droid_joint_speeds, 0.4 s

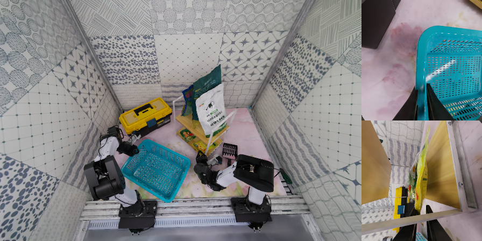R joints 64 104 28 49 59 103, 280 -58 82, 96 4 -26, -25 -21 -95, 15. L joints 21 90 62 -55 23 47, 299 347 97, 23 -34 -91, -48 -86 19, 17. Camera -107 66 894, 63 -1 -78, -3 -100 -1

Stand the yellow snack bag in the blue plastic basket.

[0.00, 0.00, 0.01, -0.01, 0.00, 0.00, 1.00, 0.00, 0.00, 0.00, 0.00, 0.00, 0.00, 0.98]
